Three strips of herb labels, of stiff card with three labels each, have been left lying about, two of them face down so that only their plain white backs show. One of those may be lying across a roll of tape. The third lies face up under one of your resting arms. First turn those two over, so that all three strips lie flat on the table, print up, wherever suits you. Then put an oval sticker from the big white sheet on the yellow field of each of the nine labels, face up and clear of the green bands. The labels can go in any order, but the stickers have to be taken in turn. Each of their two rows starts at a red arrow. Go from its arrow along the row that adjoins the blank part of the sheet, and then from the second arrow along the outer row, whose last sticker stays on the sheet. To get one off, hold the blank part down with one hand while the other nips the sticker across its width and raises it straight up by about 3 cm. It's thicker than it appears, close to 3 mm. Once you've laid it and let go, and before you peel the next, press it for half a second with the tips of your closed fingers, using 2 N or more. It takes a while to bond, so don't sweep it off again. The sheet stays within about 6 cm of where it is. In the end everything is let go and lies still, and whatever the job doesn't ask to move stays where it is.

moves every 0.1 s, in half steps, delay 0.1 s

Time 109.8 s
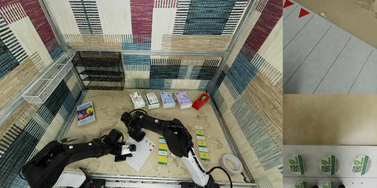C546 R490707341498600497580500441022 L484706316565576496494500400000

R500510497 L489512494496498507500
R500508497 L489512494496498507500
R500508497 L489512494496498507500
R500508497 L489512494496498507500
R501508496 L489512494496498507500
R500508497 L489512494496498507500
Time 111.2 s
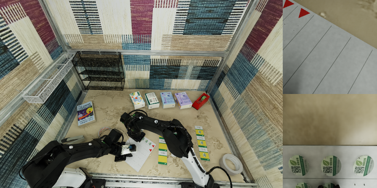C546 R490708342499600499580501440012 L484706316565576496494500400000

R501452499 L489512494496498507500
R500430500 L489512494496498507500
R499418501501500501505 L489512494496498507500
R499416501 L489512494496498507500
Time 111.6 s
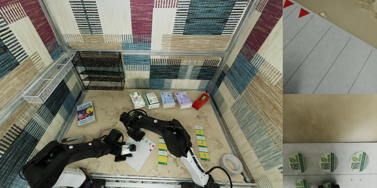C546 R489705341501600498580498440012 L484706316565576496494500400000

R531430492500492503500 L489512494496498507500
R560436487500484503500 L489512494496498507500
R579434484501478504500 L489512494496498507500
R582430490506474509500 L489512494496498507500
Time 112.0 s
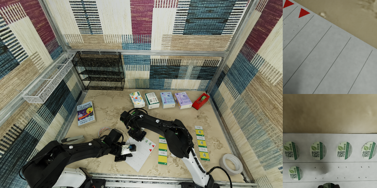C546 R494702338504600495582494443012 L484706316565576496494500400000

R578436500508474511500 L489512494496498507500
R576446498508472511500 L489512494496498507500
R575454497507472510500 L489512494496498507500
R575458497507470510500 L489512494496498507500
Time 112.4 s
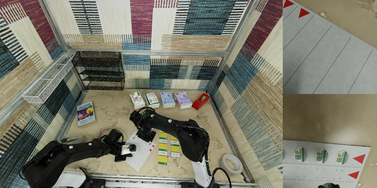C546 R508697335504600495587494452012 L484706316565576496494500400000

R576462498507470510500 L489512494496498507500
R576464495508470511500 L489512494496498507500
R576468495508470511500 L489512494496498507500
R574472495508470511500 L489510494496498507500
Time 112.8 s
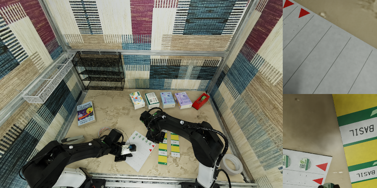C546 R521697332504600494592494462012 L484706316565576496494500400000

R572476497507470510500 L489512494496498507500
R574480495507470510500 L489512494496498507500
R572484494508470509500 L490510496497498506500
R574486493508470509500 L490510496496498507500
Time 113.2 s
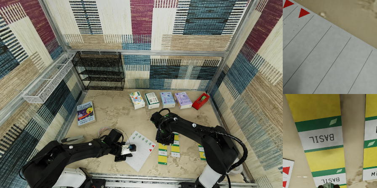C546 R534697329503600493596495472012 L484706316565576496494500400000

R572490494508474509500 L489512494496498507500
R567492497508478509500 L489512494496498507500
R545490503508482509500 L490510496496498507500
R530498505510486507500 L489512494496498507500
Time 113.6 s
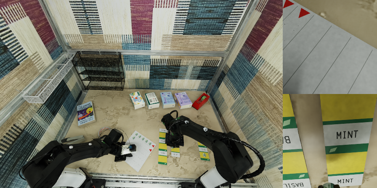C546 R547700325503600492598496480012 L484706316565576496494500400000

R520504509510488507500 L490510496496498507500
R520506506510492507500 L490510496497498506500
R517502509510494507500 L490510496497498506500
R510494513511496509500 L490510496496498507500
